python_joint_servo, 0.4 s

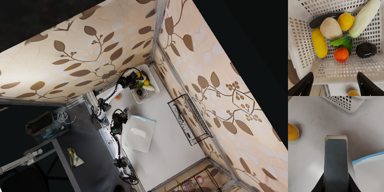R joints 70 136 124 -49 19 33, 246 219 104, 46 33 -82, 55 -84 -3, 31. L joints 17 126 128 -76 1 29, 468 441 169, 28 7 -96, -20 -97 -13, 79. Camera 421 165 1404, 5 9 -99, 87 -49 0
right.servo_j([1.225, 2.376, 2.168, -0.850, 0.334, 0.571])
right.gripper.move(0.031)
left.servo_j([0.292, 2.196, 2.242, -1.327, 0.022, 0.499])
left.gripper.move(0.079)

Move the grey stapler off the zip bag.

right.servo_j([1.241, 2.454, 2.090, -0.752, 0.391, 0.615])
right.gripper.move(0.025)
left.servo_j([0.280, 2.225, 2.249, -1.337, 0.019, 0.514])
left.gripper.move(0.080)
